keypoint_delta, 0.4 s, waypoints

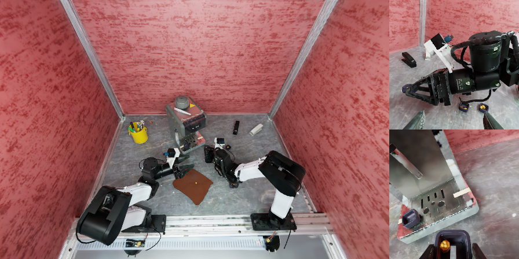R 87 772 500, -37 36 86, 91 32 26, 30. L -20 681 370, 92 2 38, 38 -17 -91, 53. Camera 870, 1 77 64, 100 -1 0

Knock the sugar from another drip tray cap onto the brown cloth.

R533451446494463503444498479 L531508509501499497497500505
